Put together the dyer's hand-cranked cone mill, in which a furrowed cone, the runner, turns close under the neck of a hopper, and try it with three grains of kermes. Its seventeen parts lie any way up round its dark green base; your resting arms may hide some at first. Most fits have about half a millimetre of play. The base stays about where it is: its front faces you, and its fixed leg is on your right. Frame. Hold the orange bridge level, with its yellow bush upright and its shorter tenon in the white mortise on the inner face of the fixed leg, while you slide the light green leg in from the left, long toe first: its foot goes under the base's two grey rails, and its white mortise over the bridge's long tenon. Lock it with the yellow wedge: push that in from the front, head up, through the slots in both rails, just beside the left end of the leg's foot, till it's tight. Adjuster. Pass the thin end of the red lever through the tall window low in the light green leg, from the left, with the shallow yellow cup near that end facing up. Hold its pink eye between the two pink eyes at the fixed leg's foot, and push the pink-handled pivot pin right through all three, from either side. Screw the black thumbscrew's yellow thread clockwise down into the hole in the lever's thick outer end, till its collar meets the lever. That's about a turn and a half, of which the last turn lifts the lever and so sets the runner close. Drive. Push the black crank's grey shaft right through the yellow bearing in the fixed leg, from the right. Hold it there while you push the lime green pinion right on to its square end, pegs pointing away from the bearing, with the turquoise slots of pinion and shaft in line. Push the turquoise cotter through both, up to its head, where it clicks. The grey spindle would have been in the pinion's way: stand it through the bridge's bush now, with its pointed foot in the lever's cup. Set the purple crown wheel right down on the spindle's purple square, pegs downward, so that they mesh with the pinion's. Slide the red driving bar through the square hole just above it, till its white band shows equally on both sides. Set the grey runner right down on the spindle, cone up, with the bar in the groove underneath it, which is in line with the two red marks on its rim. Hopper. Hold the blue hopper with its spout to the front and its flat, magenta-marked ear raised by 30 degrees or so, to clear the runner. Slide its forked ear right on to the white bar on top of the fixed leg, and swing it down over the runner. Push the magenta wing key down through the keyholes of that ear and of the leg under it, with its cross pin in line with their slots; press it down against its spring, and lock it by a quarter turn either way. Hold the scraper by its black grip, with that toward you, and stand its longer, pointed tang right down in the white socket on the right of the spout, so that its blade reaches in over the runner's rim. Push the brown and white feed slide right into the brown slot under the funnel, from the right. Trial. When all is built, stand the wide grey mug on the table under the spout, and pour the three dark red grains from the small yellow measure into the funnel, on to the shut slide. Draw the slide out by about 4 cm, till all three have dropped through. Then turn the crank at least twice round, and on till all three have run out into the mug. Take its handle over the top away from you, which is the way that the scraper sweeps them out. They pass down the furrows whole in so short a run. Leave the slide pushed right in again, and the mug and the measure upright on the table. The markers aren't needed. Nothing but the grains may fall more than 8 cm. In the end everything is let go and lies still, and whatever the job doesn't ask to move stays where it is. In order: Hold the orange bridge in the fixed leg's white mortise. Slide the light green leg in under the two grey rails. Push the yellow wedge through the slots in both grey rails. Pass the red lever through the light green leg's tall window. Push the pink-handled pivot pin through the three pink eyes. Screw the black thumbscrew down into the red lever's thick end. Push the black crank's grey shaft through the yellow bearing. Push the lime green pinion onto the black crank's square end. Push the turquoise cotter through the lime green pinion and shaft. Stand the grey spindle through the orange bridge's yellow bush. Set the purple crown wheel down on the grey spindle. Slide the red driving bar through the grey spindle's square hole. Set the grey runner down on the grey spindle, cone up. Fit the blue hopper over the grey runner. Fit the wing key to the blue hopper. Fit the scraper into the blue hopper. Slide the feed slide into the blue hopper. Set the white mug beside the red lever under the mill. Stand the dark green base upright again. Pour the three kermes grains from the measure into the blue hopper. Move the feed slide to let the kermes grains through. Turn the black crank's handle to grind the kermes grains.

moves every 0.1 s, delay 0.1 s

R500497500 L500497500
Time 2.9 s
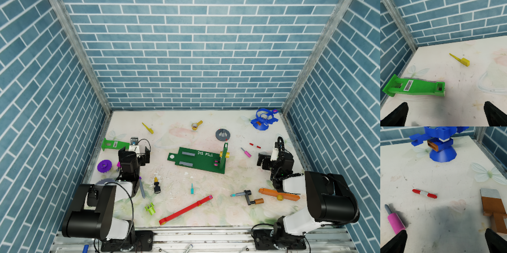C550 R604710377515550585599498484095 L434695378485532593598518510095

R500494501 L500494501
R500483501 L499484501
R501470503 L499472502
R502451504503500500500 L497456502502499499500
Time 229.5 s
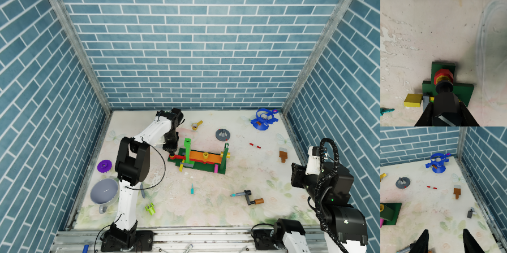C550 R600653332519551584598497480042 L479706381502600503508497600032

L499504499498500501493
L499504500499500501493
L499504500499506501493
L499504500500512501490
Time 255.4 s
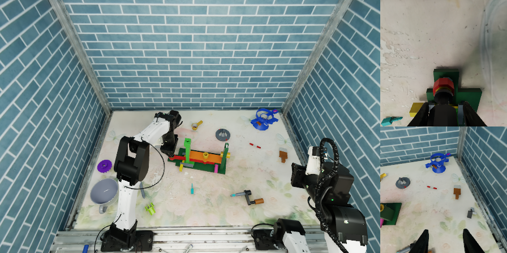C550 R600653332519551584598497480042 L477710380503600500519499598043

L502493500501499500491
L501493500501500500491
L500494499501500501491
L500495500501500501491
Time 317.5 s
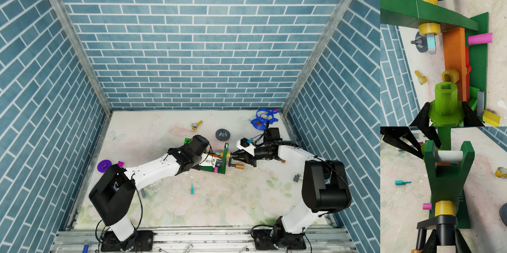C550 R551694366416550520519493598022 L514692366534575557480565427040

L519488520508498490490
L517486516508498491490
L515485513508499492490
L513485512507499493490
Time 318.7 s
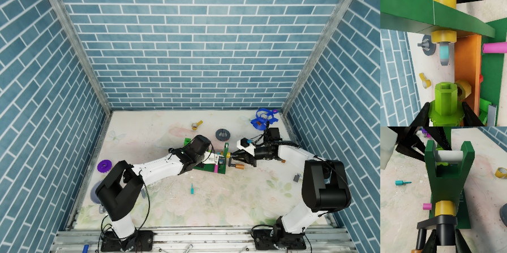C550 R551694366415549519518493598022 L518693371537570561485570430040

L504493504502500498490
L503495502
L502496501
L501498500
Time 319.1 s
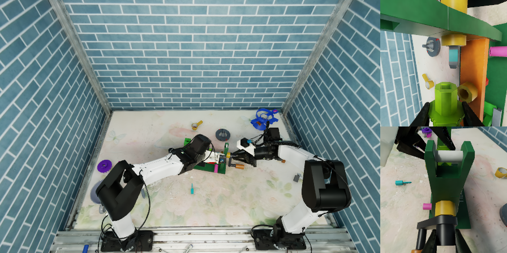C550 R551694366415549519518493598022 L519692372538568563487571431040

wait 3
L501501499
L502502499
L505504498501499502490
L507506497
L507506497501498502490
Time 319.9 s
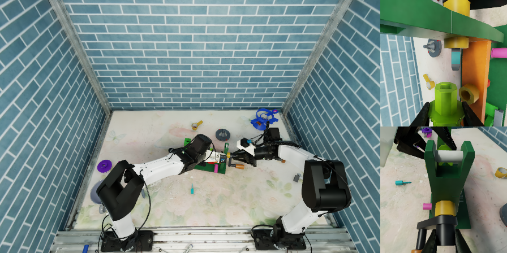C550 R551694366415549519518493598022 L520691372538567564487572432040

L505505499
L504504501501497500490
L505504501
L505504500
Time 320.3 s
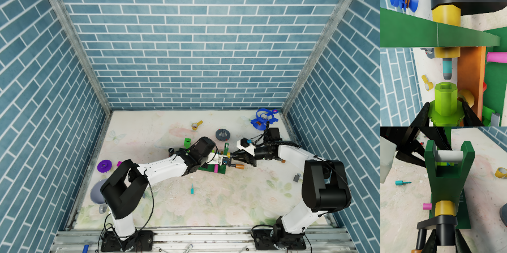C550 R551694366415549519518493598022 L522694371536568564486572432040

L504503500
L502501501
hold
hold
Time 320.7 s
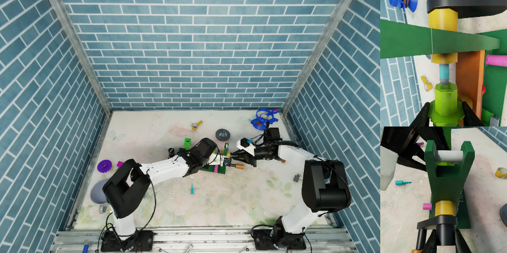C550 R551694366415549519518493598022 L523695371535568564486572432040

hold
hold
hold
hold
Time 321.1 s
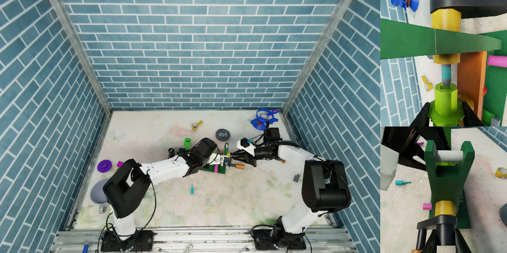C550 R551694366415549519518493598022 L523694371535567565487572432040

hold
L499502501
L498503502498499501490
L498502502
L498501502
L497500501
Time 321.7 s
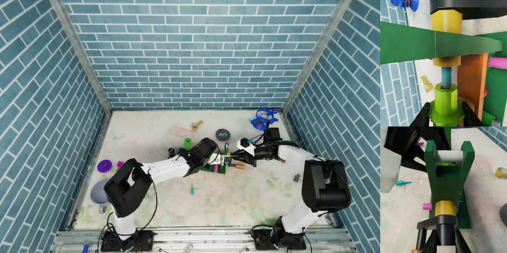C550 R551694366415549519518493598022 L523695371535567565488572432040

L496501500
L496501500
L497501500
L498501499
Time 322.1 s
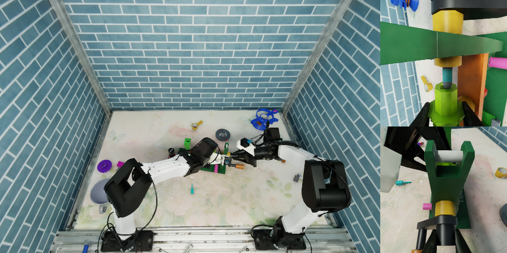C550 R551694366415549519518493598022 L523695371535568565488572431040

hold
hold
hold
L499500500500501500490
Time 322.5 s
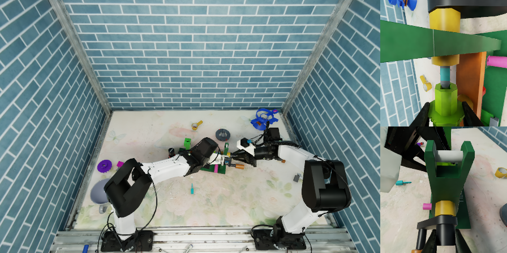C550 R551694366415549519518493598022 L523695371534569564487571431040

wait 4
L502500498
L503500497501502500490
L504499497
L504499497
L504499497
L503499498
L502500499
L502499499
L502499499
L502500499
L502499499
L502500499
L502500499
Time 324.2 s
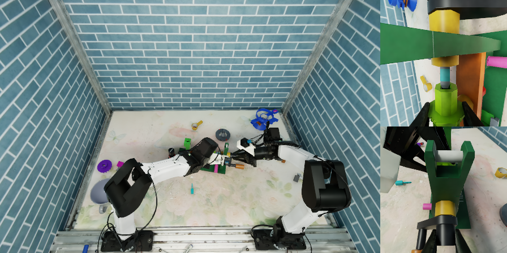C550 R551694366415549520518493598022 L523695371535568564487571431040

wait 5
L499501499
L499501500
L499501499
L499501499
L499502499
hold
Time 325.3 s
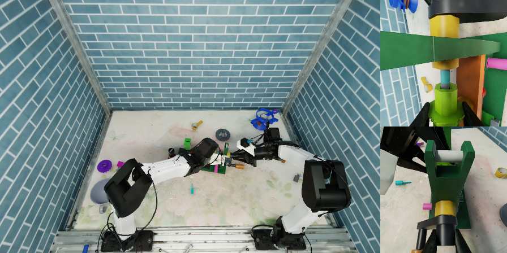C550 R551694366415549520518493598022 L524695371535568564486572432040

hold
L500500500
L501500499
L502500499
L503500499
L503500499
L503500499
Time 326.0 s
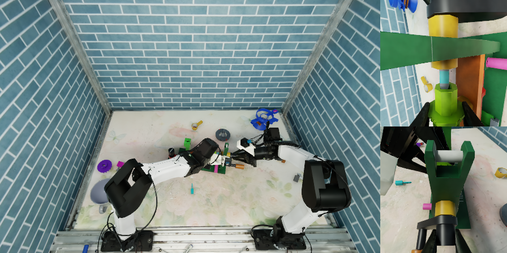C550 R551694366415549520518493598022 L524695371535568565486572432040

L503500500
L503500499
L503500499
L503500500
L503500500
L503500500
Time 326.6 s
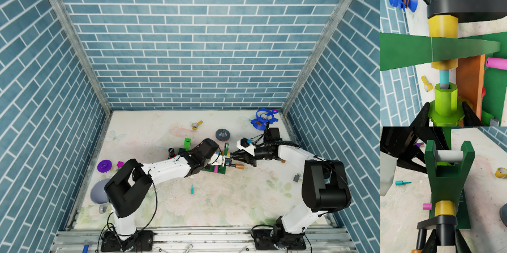C550 R551694366415549520518493598022 L524695370535568565486572432040

hold
hold
hold
hold
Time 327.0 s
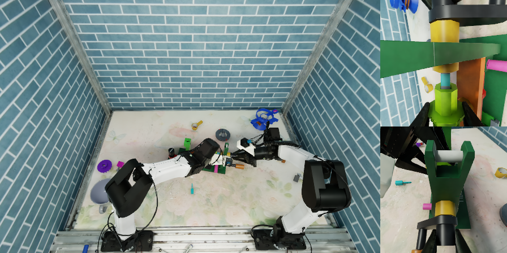C550 R551694366415549520518493598022 L525694370535568565487572432040

L502501499
L505501499
L507501498
L510501498
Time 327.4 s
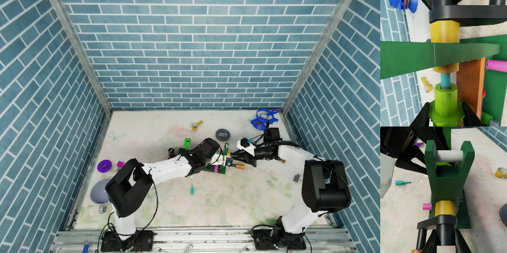C550 R551694366415549520518493598022 L525694370535568564486572432040

L510501498
L507501498
L506501498
L506501498
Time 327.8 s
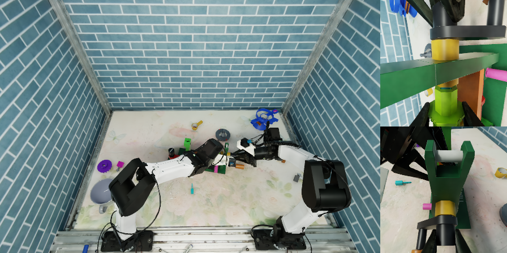C550 R551694366415549520518493598022 L529694370536568564487572431040

L506501498
L506501498
L506501499
L506501499
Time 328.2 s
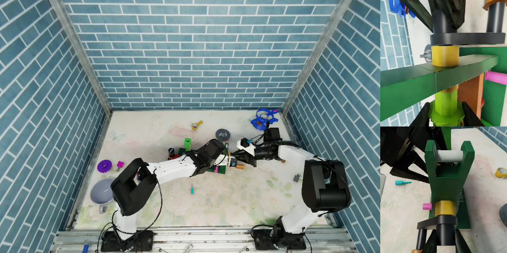C550 R551694366415549520518493598022 L530694369535569564487571431040

L506501499
L506501499
L506501499
L506501499
L506501499
L506501499
L503501500
L500501501500500500490
L498501502
L498501501500500500528
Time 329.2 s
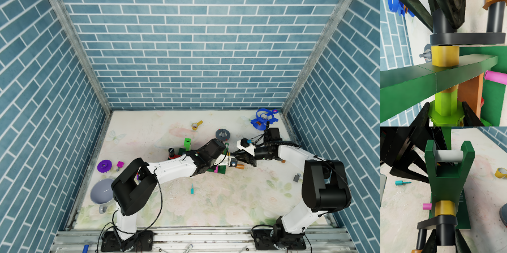C550 R551694366415549520518493598022 L530694369534569564487571431040

L498501501500500500528
L498500502500500500520
L497500502
L496500503
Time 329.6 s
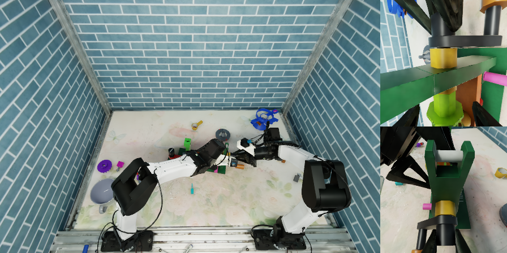C550 R551694366415549520518493598022 L530695369535569563486570430066

L496499503
L497500502
L498500501
L498500501
L498499501
hold
L499497497
L499495493
R499500500501500499490 L493488489
R499500499503500499490 L486480485500498499500
R499500500508500498490 L472467485498492496500
R499501500513499497490 L461455489497485491500
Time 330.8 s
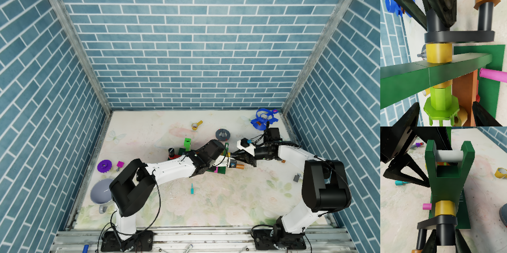C550 R551694366415549520519492598022 L528694367534570563486570430066

R499500501519499496490 L445449496494476486500
R499500501522499495490 L432451499491469483500
R499500502526499494490 L420457499489463480500
R499500502526499493490 L417461494488460479500
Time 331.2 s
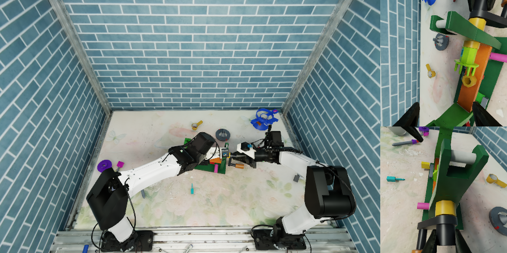C550 R551694366416547528519475595022 L514677367531567567511568427066

R499500502527499493490 L417464485488459477500
R499500502527499493490 L416467479489459476500
R498499502527499493490 L416470472490458475500
R498499502527500493490 L416473467491458474500
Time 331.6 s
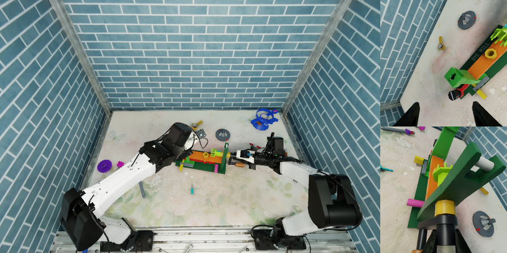C550 R551694366419542540517451586022 L490662365520567572554554435066

R498499502524500494490 L418479460492457474500
R498499502522500494490 L419484455492457474500
R498499502517500495490 L420491451494459474500
R498499501513500496490 L420496449496460474500
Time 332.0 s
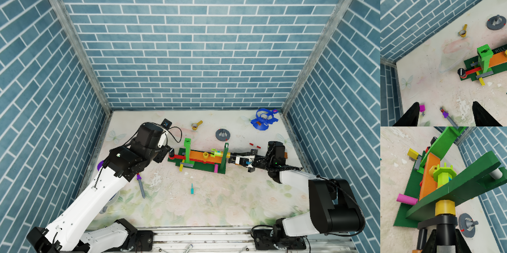C550 R551693366420536549514432572022 L465652355508566575588531464066

R498499501508500497490 L423505449500465477500
R498499501505500497490 L429512451504470479500
R498500501503500498490 L444518455507476484500
L458517460509482488500
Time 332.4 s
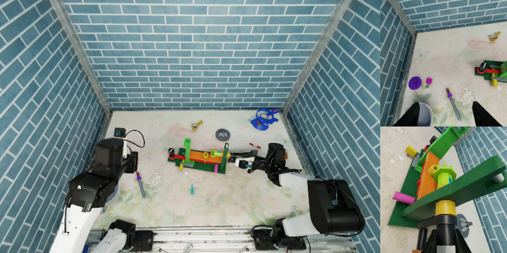C550 R551693366421534551513427568022 L438650340490561579599509505066

L479512473508491493500
L490509484506497496500
L501504495504502498500
L505501500503504499500
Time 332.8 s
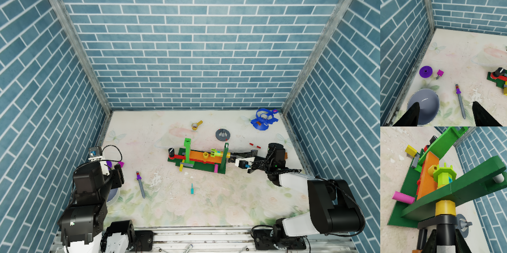C550 R551693366421534551513427567022 L427654330481555581597500523066

L505498502502504500500
L504497502502503501500
L503497502502503501500
L502497502502503501500
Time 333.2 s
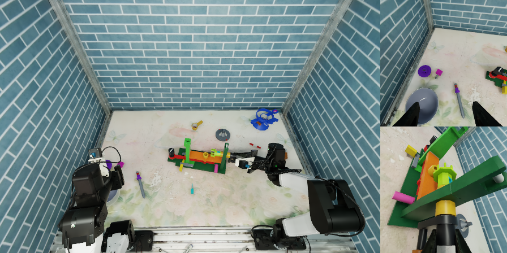C550 R551693366421534551513427567022 L428655329482555581598499522066

L502497502502502501500
L501498502
hold
hold
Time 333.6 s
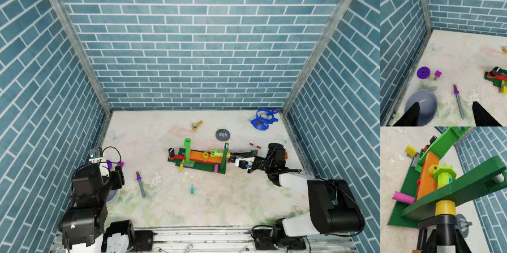C550 R551693366421534551513427567022 L429654330484554583598499520066

hold
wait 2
R500500500501500499490
R502501500500501500490
R502501500500501500527
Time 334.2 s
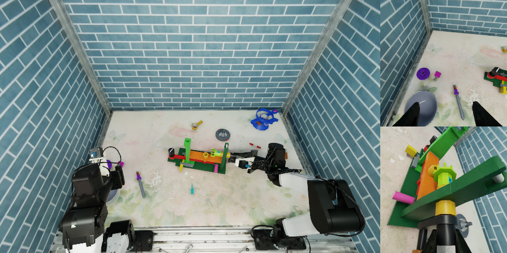C550 R551693366421534551513427567022 L429654330484554583598499519066

R502501500500501499527
R500498501501500500519
R499489506505499500500
R499488506506499500500
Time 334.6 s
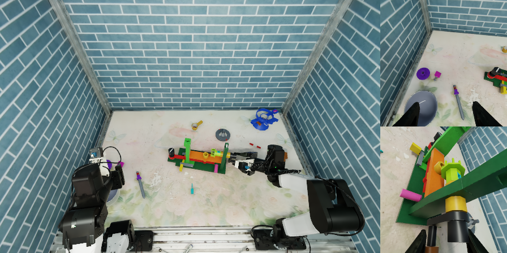C550 R551696365422537550513430571048 L429654330484554583598499519066

R499488506506499500500
R499488506505499501500
R499489506505500501500
R499489506505499501500
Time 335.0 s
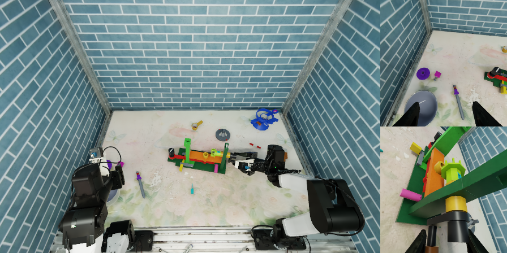C550 R551696365422537550512430570048 L429654330484554583598499519066

R499489505505499501500
R499489506505500501500
R499490504504499501500
R499491504504499501500
R499492503504500501500
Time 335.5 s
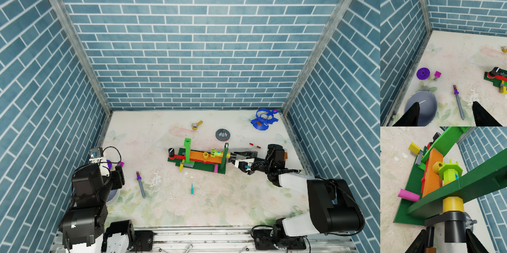C550 R551695366422536551512429569048 L429654330484554583598499519066

R499494501
R499496500
R500498499
R499500498
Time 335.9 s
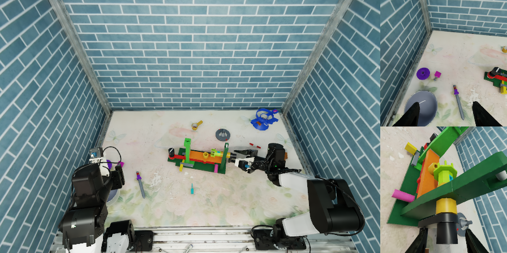C550 R551694367422534552512427567048 L429654330484554583598499519066

R499500498
R500501497
R500502497
R500502497
